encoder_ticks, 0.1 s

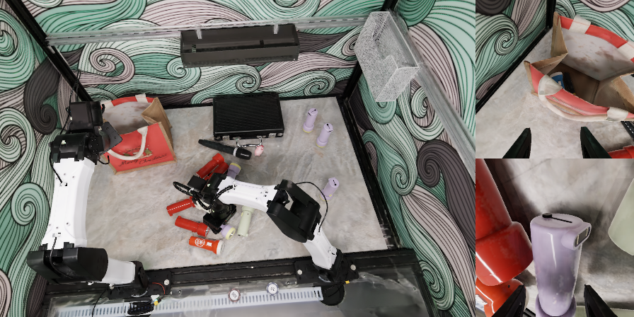R joints 57 120 89 -62 -12 8, 171 34 35, -20 6 -98, 75 -64 -19, 57. L joints 1 87 97 -62 -16 -30, 380 358 302, 60 29 -75, 55 -82 13, 46. Camera -111 -27 979, 50 -2 -87, -7 -100 -2
2701,3416,3057,1339,1909,2135,57,2056,3035,3146,1348,1861,1704,46

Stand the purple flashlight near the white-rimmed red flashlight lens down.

2704,3424,3031,1375,1909,2139,56,2056,3035,3146,1348,1861,1704,46
